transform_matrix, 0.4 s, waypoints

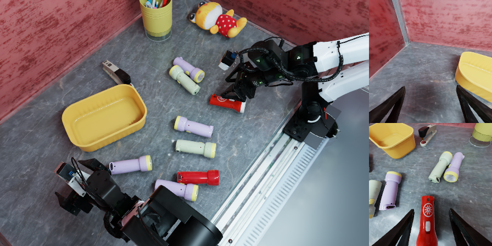R 243 -182 81, 66 31 -68, 38 -92 -5, 61. L 382 330 91, 94 15 -32, 18 -98 6, 90. Camera -27 365 862, 32 -40 -86, -77 -63 0
right matrix: 0.646 0.377 0.664 0.243 0.224 -0.925 0.307 -0.182 0.730 -0.050 -0.682 0.081; gripper: 0.061
left matrix: 0.308 0.175 0.935 0.382 0.114 -0.983 0.146 0.330 0.945 0.061 -0.322 0.091; gripper: 0.090

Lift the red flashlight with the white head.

right matrix: 0.681 0.402 0.612 0.228 0.271 -0.915 0.299 -0.178 0.680 -0.037 -0.732 0.084; gripper: 0.060
